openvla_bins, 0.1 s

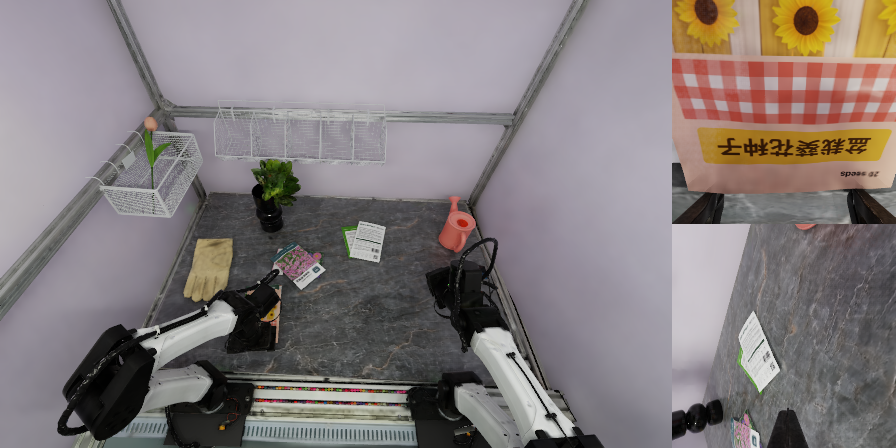R 277 148 814, -6 -22 97, 36 91 22, 0. L -228 351 811, -4 67 74, 100 -2 7, 75. Camera 867, 2 -65 -76

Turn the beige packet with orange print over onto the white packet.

128 128 128 128 128 128 0 128 126 130 128 128 128 211
